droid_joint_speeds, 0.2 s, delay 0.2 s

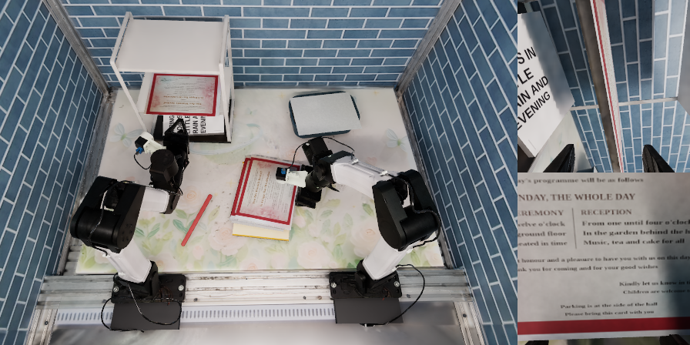R joints 23 100 55 -34 -13 -53, 289 -144 30, 9 29 -95, 97 -24 2, 80. L joints -14 100 31 68 -10 -82, 442 228 176, 100 -6 -3, 2 -14 99, 52. Camera -123 17 963, 46 -3 -89, -2 -100 2

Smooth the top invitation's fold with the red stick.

[0.02, 0.03, 0.02, 0.02, -0.02, 0.01, 0.14, 0.01, 0.11, 0.15, -0.03, 0.00, -0.06, 0.50]
